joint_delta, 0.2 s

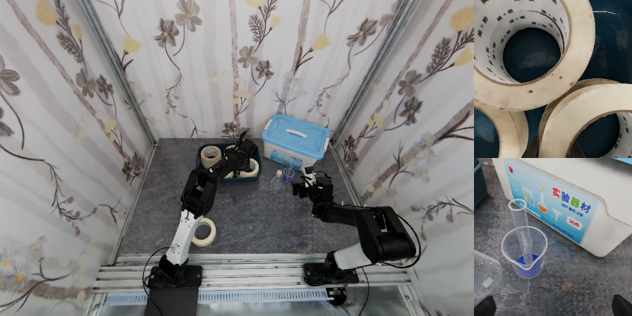R joints 5 86 24 34 -3 -6, 384 -264 97, 88 12 -46, 17 -98 8, 95. L joints -31 135 114 -44 -13 -29, 498 43 75, 49 -1 -87, -3 -100 -1, 23. Camera -125 72 903, 63 -2 -77, -2 -100 0

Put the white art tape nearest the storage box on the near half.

L501496496495502499477
